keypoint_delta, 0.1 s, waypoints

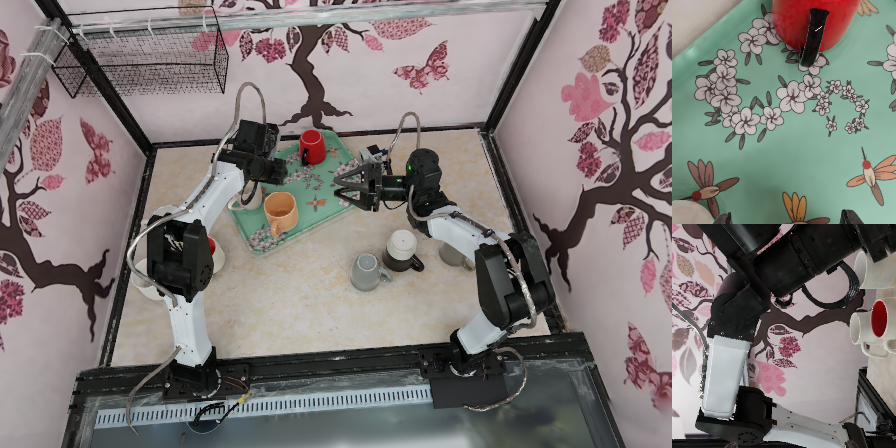R -2 675 477, -100 1 5, 1 100 -2, 44. L -181 815 630, 20 82 54, 96 -7 -26, 45. Camera 956, -2 87 49, 100 2 0

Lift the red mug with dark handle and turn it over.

R500499501500497500501506499 L519503532507490510499488515
